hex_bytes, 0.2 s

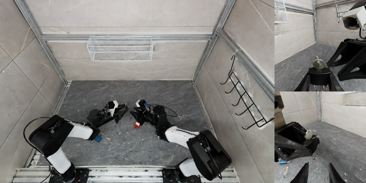R -21 691 434, -82 19 55, 57 9 82, 32. L -73 681 447, 86 -5 51, 51 3 -86, 32. Camera 880, 0 76 65, 100 0 0

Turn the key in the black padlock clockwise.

7E08956927F87FC7FFA727F37C47897E87F580BFFF
